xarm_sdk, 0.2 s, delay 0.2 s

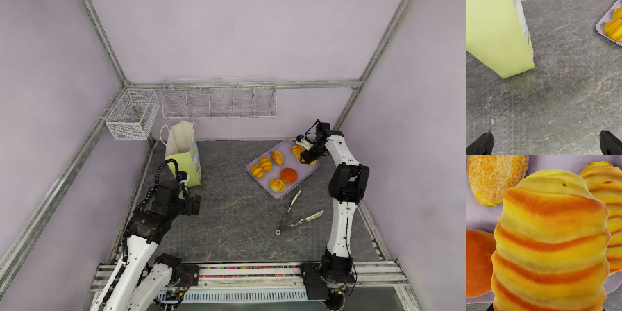R 519 -332 93, 25 17 -95, 56 -83 0, 53. L 236 243 228, 71 -15 -69, -20 -98 0, 96. Camera -114 68 900, 64 -1 -77, -2 -100 0
right.set_servo_cartesian([518.7, -331.6, 92.7, 179.7, -17.6, 33.9])
right.set_gripper_position(468)
left.set_servo_cartesian([236.5, 243.1, 227.7, -179.9, -46.4, -11.7])
left.set_gripper_position(840)

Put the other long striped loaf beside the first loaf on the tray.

right.set_servo_cartesian([514.4, -329.6, 88.2, 180.8, -17.0, 33.7])
right.set_gripper_position(427)
left.set_servo_cartesian([232.7, 244.2, 218.2, -179.9, -44.9, -11.7])
left.set_gripper_position(848)
